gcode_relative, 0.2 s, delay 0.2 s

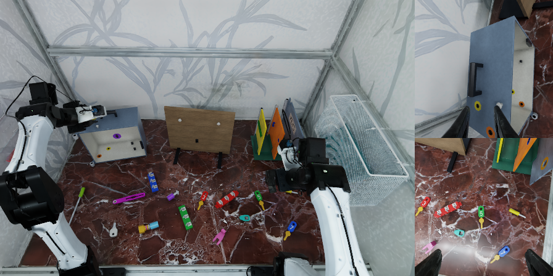R 248 -302 239, 51 10 -86, 18 -98 -1, 93. L 484 362 278, 68 -33 -66, -73 -21 -65, 29. Camera -151 -43 902, 65 -2 -76, -1 -100 2

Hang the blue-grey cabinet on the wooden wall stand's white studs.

T2 G91 G1 X8.3 Y-0.7 Z-2.6 A0.2 B-0.5 C0.0 S27.8
